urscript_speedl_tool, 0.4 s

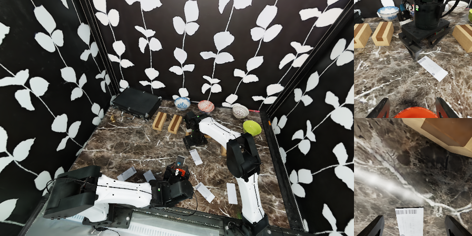R 122 762 422, 0 100 2, 95 -1 32, 73. L 37 685 270, 28 44 85, 95 2 -32, 60. Camera 797, 2 77 64, 100 -3 0

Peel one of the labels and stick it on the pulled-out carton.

speedl(in_tool([-0.001, -0.001, 0.014, -0.01, -0.01, 0.00]), a=5) # right
rq_move(53) # right
speedl(in_tool([0.000, 0.000, 0.000, 0.00, 0.00, 0.00]), a=5) # left
rq_move(88) # left
